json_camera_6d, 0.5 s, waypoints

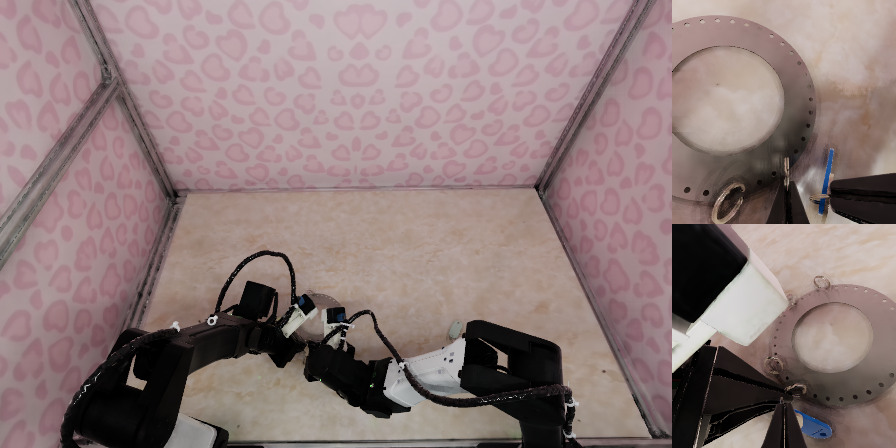R -51 268 857, -49 -17 85, 86 8 51, 2. L -80 280 890, 57 38 73, 60 43 -68, 2. Camera 879, -1 -64 -77
{"right": {"position": [-0.051, 0.268, 0.857], "rotation": [0.150, -0.983, -0.105, 0.856, 0.076, 0.511], "gripper": 0.002}, "left": {"position": [-0.080, 0.280, 0.890], "rotation": [0.569, -0.822, -0.019, 0.595, 0.428, -0.680], "gripper": 0.002}}

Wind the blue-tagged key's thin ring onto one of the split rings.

{"right": {"position": [-0.049, 0.269, 0.863], "rotation": [0.154, -0.982, -0.110, 0.865, 0.080, 0.495], "gripper": 0.000}, "left": {"position": [-0.083, 0.280, 0.893], "rotation": [0.575, -0.818, -0.011, 0.607, 0.435, -0.665], "gripper": 0.000}}
